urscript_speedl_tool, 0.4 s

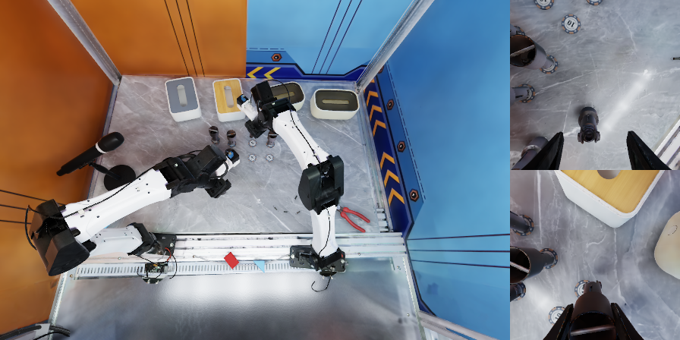R 35 742 439, -26 92 30, 71 -3 70, 36. L -74 722 216, 36 91 21, 64 -7 -76, 61. Camera 849, 5 94 33, 100 -5 0

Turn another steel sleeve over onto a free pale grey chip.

speedl(in_tool([-0.001, 0.000, -0.003, 0.00, 0.00, 0.00]), a=5) # right
rq_move(189) # right
speedl(in_tool([0.001, 0.001, -0.001, 0.00, 0.00, -0.01]), a=5) # left
rq_move(86) # left
